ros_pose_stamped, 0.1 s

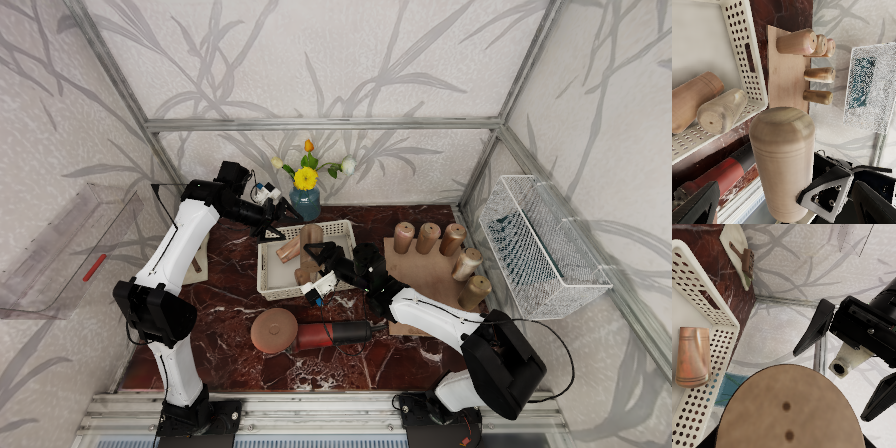R 329 12 256, 56 82 -14, 0 17 99, 60. L 387 69 303, 6 -80 -60, -5 -60 80, 95. Camera -91 -45 878, 64 -1 -76, -4 -100 -1
right_pose: {position: {x: 0.3288, y: 0.0118, z: 0.2562}, orientation: {x: 0.186, y: 0.731, z: 0.617, w: 0.223}}
right_gripper: {position: 0.0604}
left_pose: {position: {x: 0.3865, y: 0.0691, z: 0.3029}, orientation: {x: 0.894, y: -0.008, z: 0.039, w: 0.446}}
left_gripper: {position: 0.0947}

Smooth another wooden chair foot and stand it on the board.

right_gripper: {position: 0.0200}
left_pose: {position: {x: 0.3842, y: 0.0599, z: 0.2960}, orientation: {x: 0.893, y: 0.005, z: 0.005, w: 0.450}}
left_gripper: {position: 0.0948}
